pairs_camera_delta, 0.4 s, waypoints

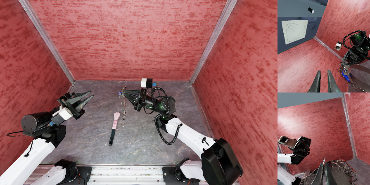R -60 2 520, -91 -39 -12, 14 -59 80, 2. L -188 10 434, 86 -50 -12, 51 80 32, 12. Camera 798, 1 -64 -77

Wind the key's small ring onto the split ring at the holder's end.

R: position x=+6 y=-26 z=+73 rotation rx=+3.7 ry=+14.5 rz=+2.0 grip=-2 | L: position x=+1 y=-1 z=-3 rotation rx=+0.0 ry=+0.1 rz=+0.7 grip=+1
